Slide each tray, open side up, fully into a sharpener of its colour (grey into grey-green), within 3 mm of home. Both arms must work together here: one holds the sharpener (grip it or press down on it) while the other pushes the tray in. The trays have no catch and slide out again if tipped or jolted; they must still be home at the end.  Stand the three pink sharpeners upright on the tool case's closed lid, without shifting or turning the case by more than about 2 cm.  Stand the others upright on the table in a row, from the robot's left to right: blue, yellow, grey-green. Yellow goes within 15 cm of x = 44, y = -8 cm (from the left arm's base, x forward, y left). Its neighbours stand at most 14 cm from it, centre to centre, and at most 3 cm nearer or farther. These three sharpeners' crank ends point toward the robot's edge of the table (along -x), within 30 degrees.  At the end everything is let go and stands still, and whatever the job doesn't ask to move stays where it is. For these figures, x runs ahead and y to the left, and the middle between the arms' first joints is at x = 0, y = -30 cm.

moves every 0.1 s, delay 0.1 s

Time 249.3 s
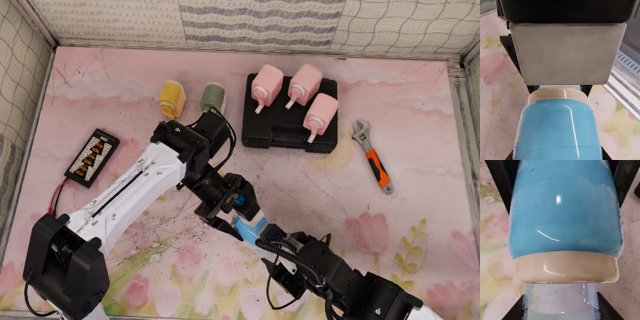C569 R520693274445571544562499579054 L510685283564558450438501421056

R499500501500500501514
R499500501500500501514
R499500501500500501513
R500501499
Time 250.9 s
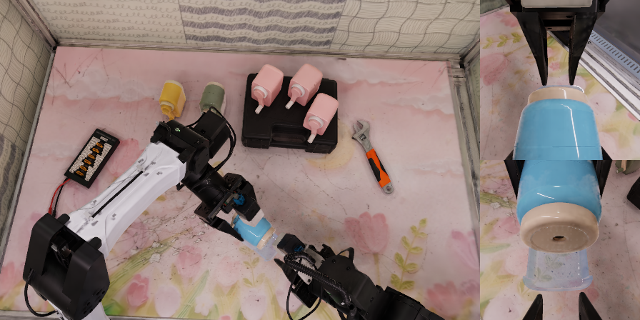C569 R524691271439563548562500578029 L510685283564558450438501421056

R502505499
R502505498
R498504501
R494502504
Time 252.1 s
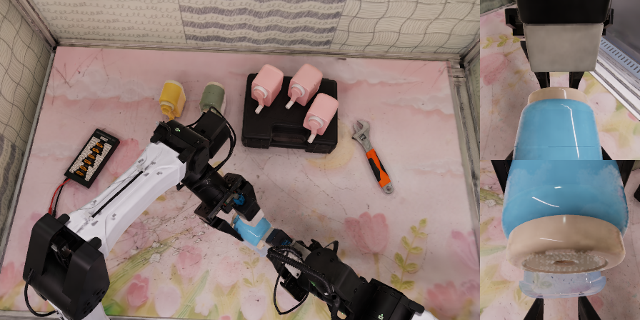C569 R520696274441565547562499579029 L510685284564558450438501421056

R488489510502501502500
R489489509502500503500
R490488509502500503500
R491488509502501503500
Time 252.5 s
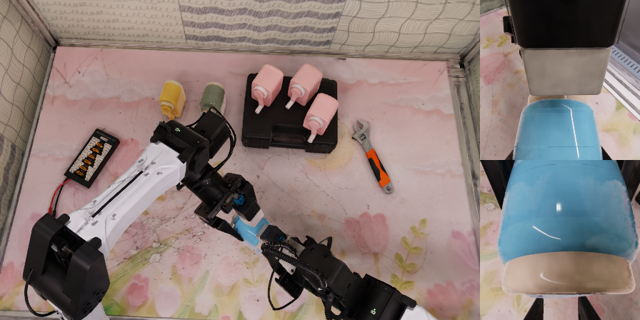C569 R518696275441565547562499579029 L510685284564558450438501421056

R492489507
R493489506
R495490505
R495490505
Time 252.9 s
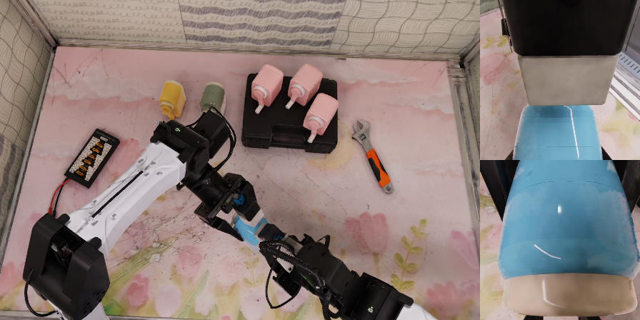C569 R517695276440565547561499579029 L510685284564558450438501421056

R495490505
R495490505
R496491505
R497492504
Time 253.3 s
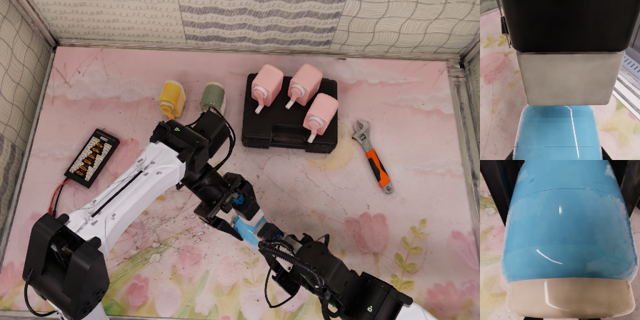C569 R517694277440565548562499579029 L509685284564558450439501421056

R497493502
R498495502
R498496502
R498496501
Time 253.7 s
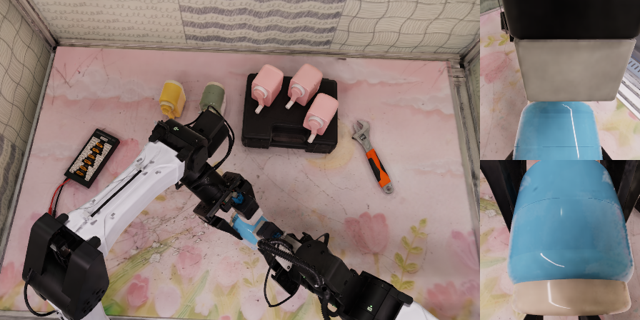C569 R516694277440564548562499579029 L509685284564558451439501421056

R498496501
R498496501
R498496501
R498496501
R498497501
R498497501
R499497502
R499497502
R499497501
R498497501
R498497501
R498497501
R499497501
R504497497
R510497493
R520496486 L497500503500497499490
R530501478 L494500506499495499490
R532512477497499496540 L487501514499490499490
R531524478494499492540 L481500522500486498490
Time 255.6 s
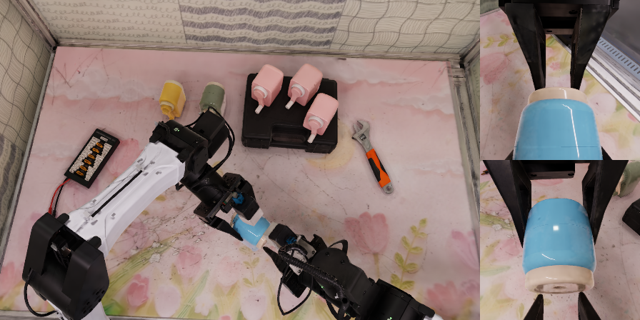C569 R520681275433551554563499578046 L509686284565558450439499420056

R526542480490499486524 L473496531501480497490
R523552482488499483500 L469492537502477496490
R520551484489499483500 L468490539502475495490
R519548485489499484500 L468491541502474494490
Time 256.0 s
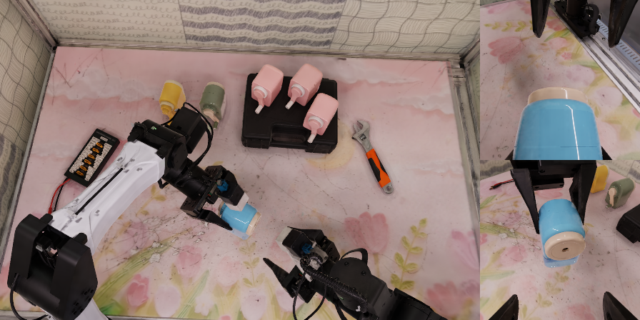C569 R521680274433550554563500578069 L501687292573557463456498410056

R519547486490499485500 L478493530502480495490
R518546486490499485500 L477493531502480495490
R517541487491499486500 L475491534503478495490
R513528489493499490500 L468491539503475494490
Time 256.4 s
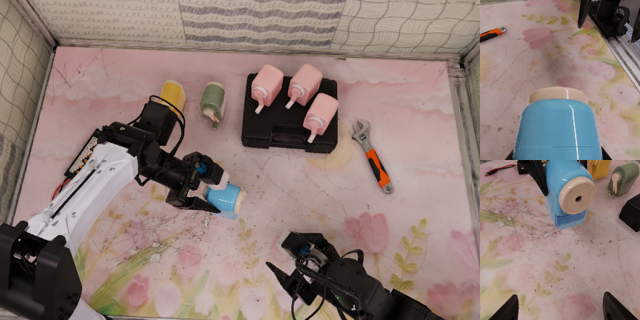C569 R524687272436557552563499578069 L494687300580555477475497403056

R509518493495499493500 L463490545504472494490
R506511495497499495500 L474490534504480495490
R503506497498500497500 L476490534504480496490
R501503498 L473490536505479496490
